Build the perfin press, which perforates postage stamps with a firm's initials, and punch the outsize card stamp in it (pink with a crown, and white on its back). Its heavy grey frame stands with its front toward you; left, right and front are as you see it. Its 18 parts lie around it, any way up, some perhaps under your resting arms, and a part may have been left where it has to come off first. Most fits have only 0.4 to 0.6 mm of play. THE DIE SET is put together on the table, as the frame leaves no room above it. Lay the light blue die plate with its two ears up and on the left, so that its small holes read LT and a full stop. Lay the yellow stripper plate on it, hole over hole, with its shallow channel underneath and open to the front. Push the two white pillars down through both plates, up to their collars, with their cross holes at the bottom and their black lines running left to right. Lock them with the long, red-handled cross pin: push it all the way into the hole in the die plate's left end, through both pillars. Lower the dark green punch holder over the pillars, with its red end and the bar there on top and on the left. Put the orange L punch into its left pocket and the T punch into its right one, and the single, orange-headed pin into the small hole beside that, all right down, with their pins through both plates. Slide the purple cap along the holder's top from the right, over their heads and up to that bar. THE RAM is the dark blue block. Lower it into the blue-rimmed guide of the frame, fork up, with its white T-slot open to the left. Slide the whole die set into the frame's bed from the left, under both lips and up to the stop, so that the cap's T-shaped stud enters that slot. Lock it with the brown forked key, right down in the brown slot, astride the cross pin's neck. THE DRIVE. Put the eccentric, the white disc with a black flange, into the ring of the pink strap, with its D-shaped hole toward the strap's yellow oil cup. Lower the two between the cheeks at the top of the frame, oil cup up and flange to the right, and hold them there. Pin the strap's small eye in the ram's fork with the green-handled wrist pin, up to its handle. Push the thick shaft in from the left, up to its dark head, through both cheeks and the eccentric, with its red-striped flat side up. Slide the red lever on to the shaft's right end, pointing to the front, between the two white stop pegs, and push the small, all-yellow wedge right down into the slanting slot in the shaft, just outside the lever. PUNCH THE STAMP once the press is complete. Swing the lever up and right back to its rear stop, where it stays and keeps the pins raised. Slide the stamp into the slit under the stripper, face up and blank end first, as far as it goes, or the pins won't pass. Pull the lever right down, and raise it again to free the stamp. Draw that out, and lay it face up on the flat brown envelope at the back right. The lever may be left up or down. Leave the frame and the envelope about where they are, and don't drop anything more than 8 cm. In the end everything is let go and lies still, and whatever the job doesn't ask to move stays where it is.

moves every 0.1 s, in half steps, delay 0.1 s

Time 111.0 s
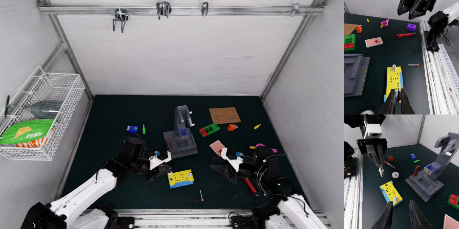C550 R542672329415535540541495591025 L499686324588547509513495401011

R551552505486504472500 L482574515509484512490
R558554499484504473500 L490546518510486508490
R559552495481502474500 L495518520509490503490
R553546489483500477500 L499494521509494499490
R539542480485494482500 L501490515507496498490
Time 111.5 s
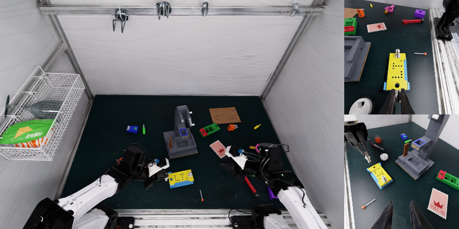C550 R555682333427553543549497587025 L496696325584552516519498402011

R526536475488492487500 L500494511
R519532475491490490500 L499494510
R514526477492490493500 L499496508
R511522481493492495500 L498496506
R506518483494492498500 L501496503
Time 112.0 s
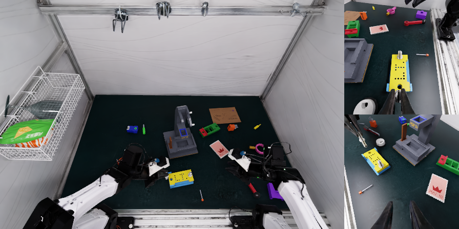C550 R561688331432561540549497587025 L496696326584551517520500402011

R504516482494492498500
R504516482492494499500 L501496503
R504518482492494499500 L499496502
R502516482492494499500 L499496502
R499514485493494502500
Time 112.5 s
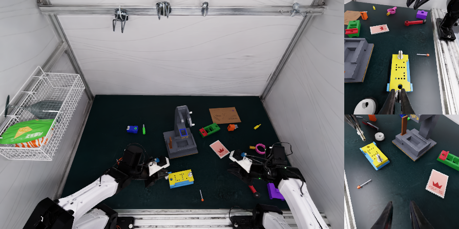C550 R564691331433563539548496588025 L496696326584551517520500402011

R495510483493494502500
R495508485492496504500
R493506485492496504500
R492506487492496504500
R492506487492496504500
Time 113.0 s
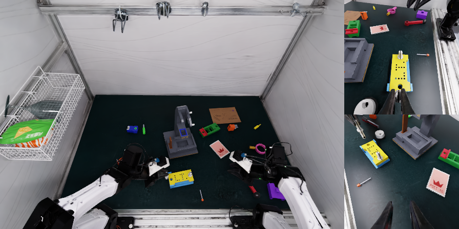C550 R564692331433564538547497588025 L496696326584551517520500402011

R494506487494496504500
R495502490
R496502494
R497502497
hold
